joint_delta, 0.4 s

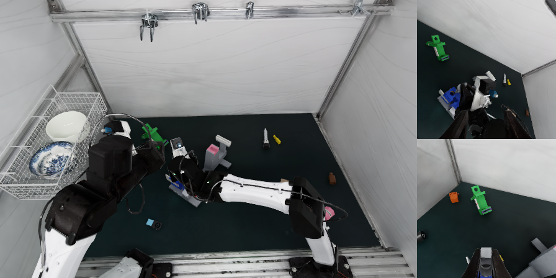R joints 65 119 99 -6 38 19, 337 184 220, 85 38 -36, 40 -92 -2, 11. L joints -30 54 89 -62 -11 -44, 229 216 412, 86 -26 -44, 4 -83 56, 45. Camera -129 82 875, 64 -2 -77, -4 -100 -1

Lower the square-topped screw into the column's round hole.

R510516483555521482489 L500500500499500500501
